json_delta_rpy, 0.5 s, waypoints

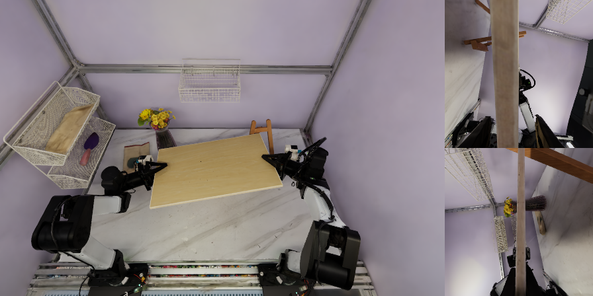R 355 -237 250, 56 81 -17, -17 -9 -98, 8. L 327 151 212, 36 -93 4, 16 10 98, 42. Camera -120 -61 902, 63 -1 -78, -1 -100 1

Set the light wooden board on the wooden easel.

{"right": {"grip": 0.00}, "left": {"position": {"x": 4.7, "y": -0.2, "z": 0.2}, "rotation": {"roll": -0.3, "pitch": 0.7, "yaw": 0.8}, "grip": 0.40}}
